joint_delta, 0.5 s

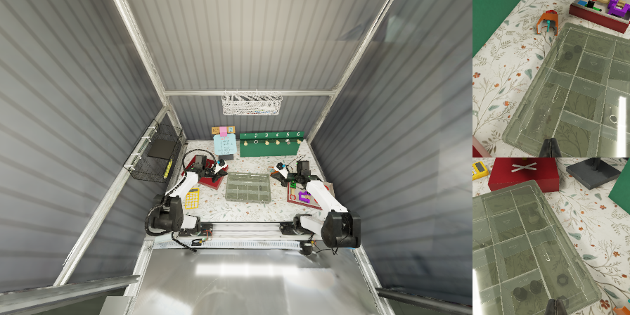R joints -2 65 40 -27 -52 -45, 268 -176 161, 39 78 -49, 89 -45 -1, 0. L joints -9 79 51 -26 52 46, 292 124 162, 22 -83 -50, -96 -28 3, 0. Camera -147 49 897, 61 1 -79, -1 -100 -2

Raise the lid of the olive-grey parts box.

R441707557476466300500 L503665647340385667500
